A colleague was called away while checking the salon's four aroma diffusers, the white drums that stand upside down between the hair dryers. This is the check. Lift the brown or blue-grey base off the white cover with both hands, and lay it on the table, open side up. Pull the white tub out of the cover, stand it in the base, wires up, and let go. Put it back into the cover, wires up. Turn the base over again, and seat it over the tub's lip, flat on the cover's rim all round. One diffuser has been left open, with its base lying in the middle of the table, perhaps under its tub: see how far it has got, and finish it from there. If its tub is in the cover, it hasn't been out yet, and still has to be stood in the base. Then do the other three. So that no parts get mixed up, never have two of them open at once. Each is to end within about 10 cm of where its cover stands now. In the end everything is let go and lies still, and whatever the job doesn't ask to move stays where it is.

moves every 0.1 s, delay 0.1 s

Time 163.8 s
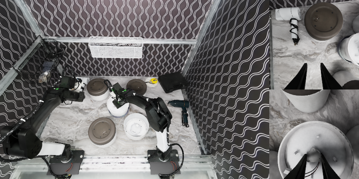C551 R472702376471591530573500569036 L412680375506586551599500488033

R502434500
R506441496
R508451493
R515469484498504499490
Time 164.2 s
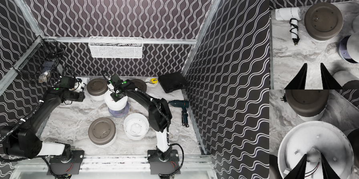C551 R470684378469589533573500569036 L412680375506586551599500488033

R520482478498507499490
R529489467498513499490
R535488458499517500490
R541485451501521501490
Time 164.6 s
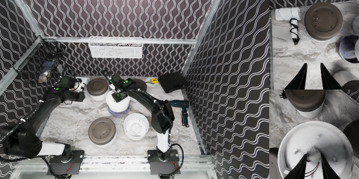C551 R476681372474592529576501564036 L412680375506586551599500488033

R544484450503524502490
R548486449504526502490
R550490449504527502490
R549493452504526502490
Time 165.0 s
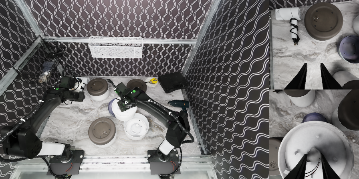C551 R490678351480592534588502547036 L412680375506586551599500488033

R548495455504524502490
R543497463505521501490
R539499469505518501490
R529504481505513500490
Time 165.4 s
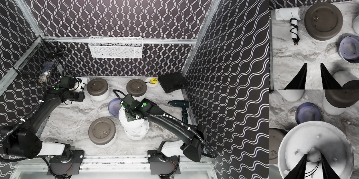C551 R501677338484591537594503533036 L412680375506586551599500488033

R521509490504510500490
R514511498504508499490
R509511501504506500490
R505505503505504501490
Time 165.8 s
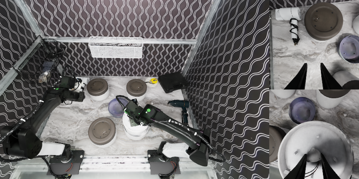C551 R506681333488592538597502526036 L412680375506586551599500488033

R503500504506503502490
R503496505506503502490
R503496505506502502490
R504497504505502501490
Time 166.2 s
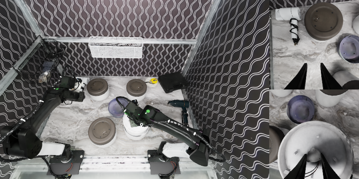C551 R506682333489592538597502525036 L412680375506586551599500488033

R504497504505502501490
R503497504505502501490
R502498503503502501490
hold
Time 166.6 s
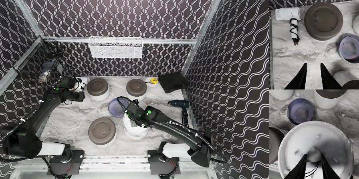C551 R507681334488590542597502524036 L412680375506586551599500488033

hold
hold
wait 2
R500503499500502501490 L506503501
R500506499500504503490 L512507501500499499500
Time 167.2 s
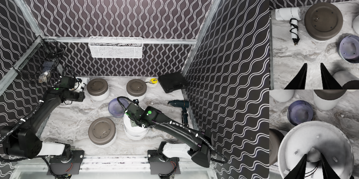C551 R507681334488590543597502523036 L412680375506586551599500488033

R500511499500506505490 L524514503
R499514500500508506490 L532521503499497498500
R498512501500507506490 L528521503499496498500
R496512501500506506490 L527521504500494498500
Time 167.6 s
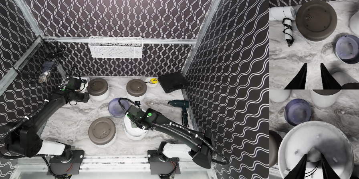C551 R508686334488590543598505517036 L420684376509586550599499485033

R495512501500504505490 L528520505501492498500
R496514501500503505490 L532522506501492498500
R496510500500502504490 L524518504501493498500
R495510500500501504490 L522518505502492498500
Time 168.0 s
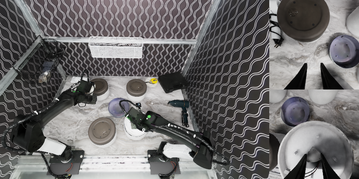C551 R509691334488589543599507512036 L433691376509587549599497487033

R495510500500501504490 L524518505503491498500
R495513500499501503490 L530521506503491498500
R495510499 L524518504502492498500
R495507500 L518515505502492498500
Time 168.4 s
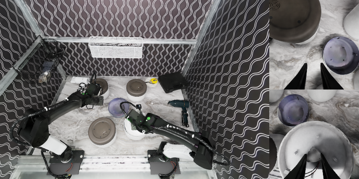C551 R508695334487589543599509511036 L441696377509586550599495491033

R495507500 L514511505503492499500
R496508499 L514511505502492499500
R496507499 L514511503502493499500
R496506499 L511507504502494499500
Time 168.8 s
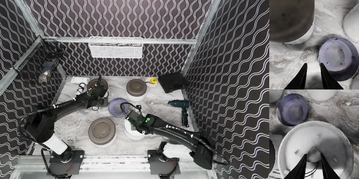C551 R508697334487589544599510510036 L447701378507586551600494495033

R496505499 L508502506503494499500
R497505498 L506501506503495499500
R497505498 L507500506503496499500
R497506498 L508499506503496499500
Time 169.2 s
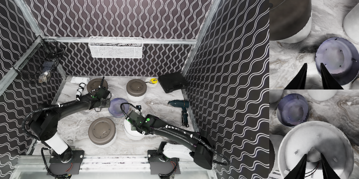C551 R508697334486589544599510510036 L450704378507585552600493498033

R497506498 L508500505503496499500
R498506498 L507499505503496500500
R498505498 L504498505502497500500
R497505498 L501496505502497500500
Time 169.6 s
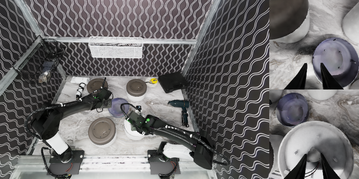C551 R508698334486589544599511510036 L452705378506585552600493500033

R498504498 L500495505502497500500
R498504498 L500496504502498500500
R498504498 L500496504502498500500
R498503498 L500497503
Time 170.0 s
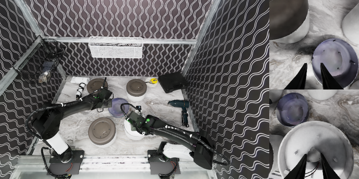C551 R508699334486588544599511510036 L452705379506585553600492501033

R498503498 L500498502
R498502498
R499501498
hold
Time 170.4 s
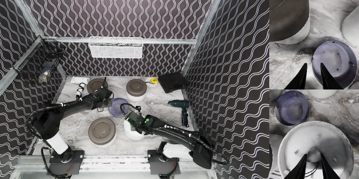C551 R507699334486589543599511510036 L452704379505584554600492502033

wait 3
R501500501500502500490 L500504499
R502500502500505500490 L500507499499500501500
R504501504501509501490 L500513498497500502500
R506501506501512501490 L499518497496500502500
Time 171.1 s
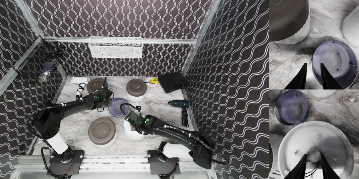C551 R507700334486589542599512508036 L453705379505584553600493502033

R506501506502511500490 L499521496496500503500
R507501507502509498490 L499520496496500503500
R506501506503507498490 L499516496497500502500
R505501505502504497490 L497515496497500502500
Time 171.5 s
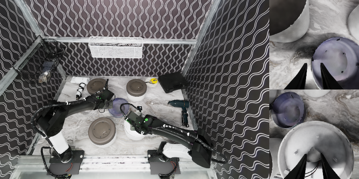C551 R508700334489590543599512501036 L453710379503586550600496502033

R504502504502502497490 L497513496497500502500
R504503504502500496490 L496514496497500502500
R504501504502500497490 L496512496497500502500
R504502504502499496490 L496511496497500502500
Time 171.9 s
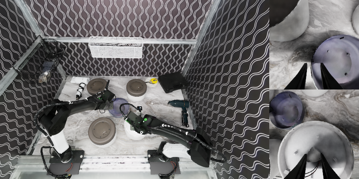C551 R508701334490590543599511500036 L453714379501587548600498502033

R503502504502497494490 L496511495497500502500
R503503504502495493490 L496513495497500502500
R503503504502494493490 L496511496497500502500
R503502503502494494490 L496509496497500502500
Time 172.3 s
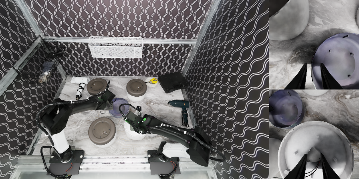C551 R508702335492590542600507504036 L453716378500588547600499502033

R503501503502496495490 L496507496
R503501503502497496490 L497505496
R503500503502498497520 L497504496
R503500503502499497520 L497504497
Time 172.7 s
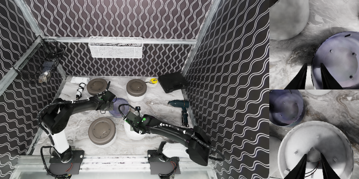C551 R508703335492590542600505507038 L452717378500588547600499502033

R503500503502500497514 L497504497
R504500502 L497504497
R503500502 L497503497
R502499501 L497502497
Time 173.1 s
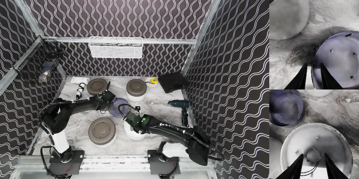C551 R508703335494590544600504507054 L452717378499589546600500502033

L498502497
L499502497
L499501498
L499501498
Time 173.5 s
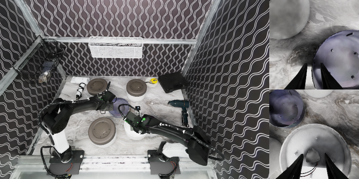C551 R509703336494589544600503507054 L452717378499589546600500502033

L499501498
hold
hold
hold
hold
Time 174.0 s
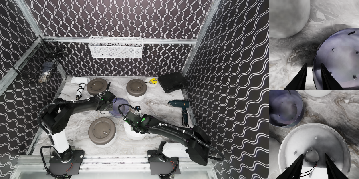C551 R509703335495590544600502507054 L452718377499589545600501502033

R499492500502500504500
R499485500503500507500
R499471500507500513500 L501499501501500499466
R500460500511500518500 L501499501501500499466
R500455502512497520500 L501498501501500499487
R500456504511495518500
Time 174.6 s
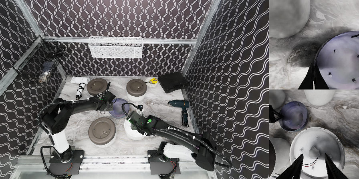C551 R509694336483584551599515508054 L452718377499589545600500502003

R499467509509489511510 L500497500
R497475515508484506510 L500495500
R493476521512475503506 L500485501
R489473525517468502500 L500474500
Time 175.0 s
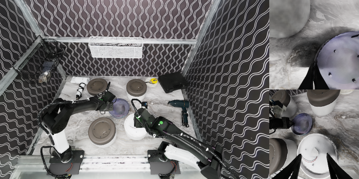C551 R512685339473578557596522516064 L452718377499589545600500502003

R485468529526460500500 L501457501
R483466530534454497500 L502442503
R481466532544449492500 L505430508503500497498
R481465532553446488500 L506425508504500496498
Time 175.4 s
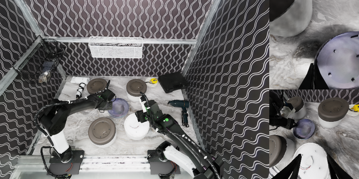C551 R513679349458568561588512547065 L451710376497591542600502502003

R480461533563445483500 L506431508501499493498
R480456534570445480500 L505439508498499490498
R481454532576447477500 L506452511496499485498
R482454530580449475500 L508462513495499481498
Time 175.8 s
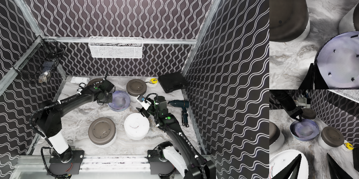C551 R512672362436542565551460576065 L454690380505590543600494503003

R483455524581454475500 L513475515494499478498
R484454519581457476500 L518483517494500475498
R483459515575463480500 L522489519495501475498
R483463513568468482500 L523492520496501475498
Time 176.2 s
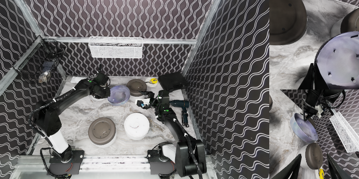C551 R509668372421523557513416552065 L454686383518591537597478506003

R482467510556475487500 L523489520499502479498
R483471507545481491500 L522485519501502481498
R485479502531487496500 L519482517503501486498
R486487500520491498500 L516482515504501489498
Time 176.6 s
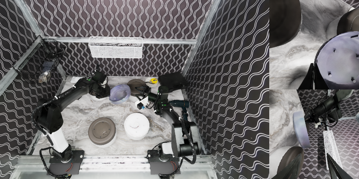C551 R505664378412510547494401510065 L457688385532590531593465507003

R489489497513493500500 L513483514505500491498
R492489496509495500500 L511485514505500493498
R496489497507496501500 L510486513505499494498
R497489497506496501500 L509486513504499494498
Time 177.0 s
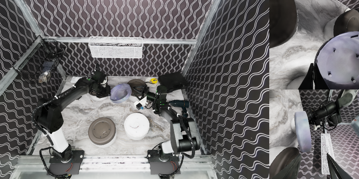C551 R502664378411507544492400500065 L458687385535588531592461506003

R498490497505497501500 L507488512504499495498
R497491497505497501500 L505491509503500496498
R498493497503497501500 L502496504
R498495497502497501500
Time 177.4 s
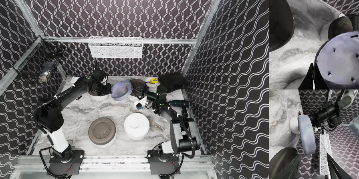C551 R502662378410505543493400496065 L460683389539585534590456505003

R499497498
hold
hold
hold
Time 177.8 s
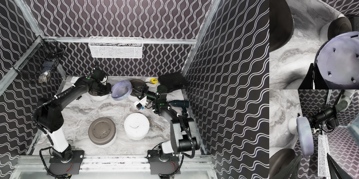C551 R501661377409504541493400494065 L460684389539585534590456505003

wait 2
R499503502
R497504502
R492508504501501500500
R489509505502501501500
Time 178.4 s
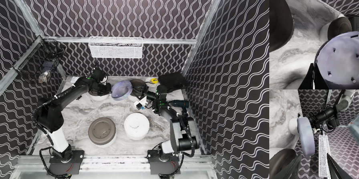C551 R501662378409504541493400495065 L460684389540585534590456505003

R491507505
R493507505502502501500
R495506504502502501500
R494507503
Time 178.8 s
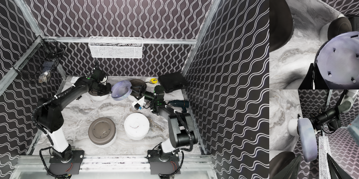C551 R497663379408503539494400493065 L460684389540585534590456505003

R494509503501502501500
R494509503
R494510503
R496509503
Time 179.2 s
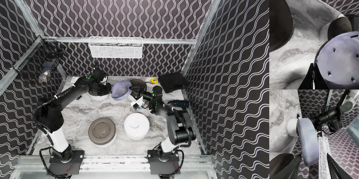C551 R495665380408501539495400491065 L460684389540585534590456505003

R498507502
R500506501
R501505500
R501506500
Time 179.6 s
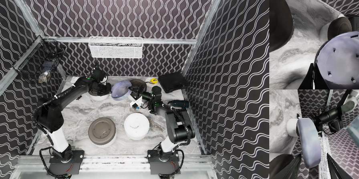C551 R494665380408501539495401491065 L460684389540585534590456505003

R500506500
R500506499
R500505499
R501503500
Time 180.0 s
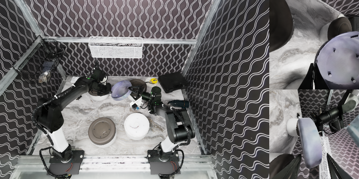C551 R494666380409501540495400492065 L460684389540585534590456505003

hold
hold
hold
R500501499501500500463
